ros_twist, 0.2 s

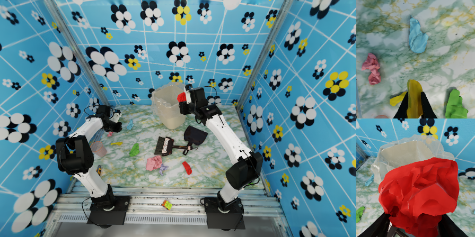R 443 -102 335, 77 33 -55, 35 -94 -7, 68. L 427 350 116, 41 -6 -91, -13 -99 1, 17. Camera -116 -71 874, 65 2 -76, 2 -100 -1

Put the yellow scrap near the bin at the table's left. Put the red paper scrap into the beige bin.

right_twist: {linear: {x: 0.150, y: 0.085, z: 0.006}, angular: {x: 0.06, y: -0.38, z: 0.10}}
right_gripper: {position: 0.065}
left_twist: {linear: {x: 0.187, y: 0.186, z: -0.013}, angular: {x: 0.01, y: -0.01, z: 0.50}}
left_gripper: {position: 0.013}
